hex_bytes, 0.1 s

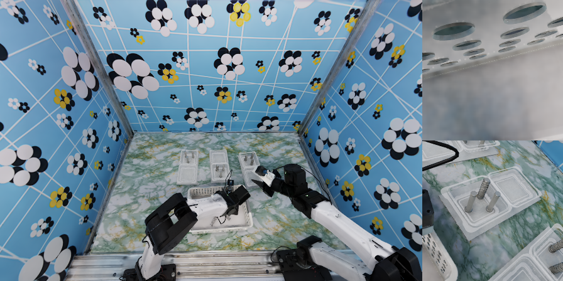R 209 698 396, -61 50 61, 53 -30 79, 34. L 86 859 334, 7 91 40, 98 0 -18, 15. Camera 878, 1 75 66, 100 -1 0

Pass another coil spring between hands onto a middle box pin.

8008008008008008009F18488137857CC83B7EAFFF
